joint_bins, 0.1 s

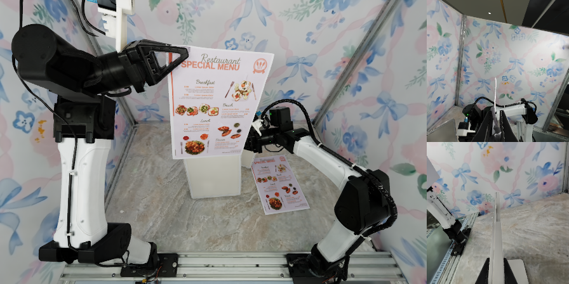R joints 20 105 88 -20 -73 -17, 359 -8 286, -10 98 -17, 95 4 -32, 13. L joints -2 90 128 -2 72 -46, 273 135 652, 21 -96 17, -96 -17 20, 8. Camera -51 74 797, 63 0 -78, 0 -100 0

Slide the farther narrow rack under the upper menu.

128 121 121 125 128 125 0 128 128 128 128 128 128 0
